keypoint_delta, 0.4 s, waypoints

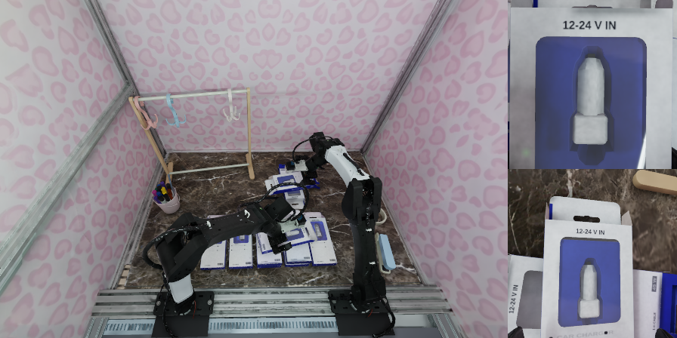R 202 772 608, -48 87 10, -18 -21 96, 97. L 110 796 327, 42 90 10, 24 -1 -97, 98. Camera 876, 0 77 64, 100 0 0

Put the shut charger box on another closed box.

R500500500501500495498499504 L499500498498502514503499493
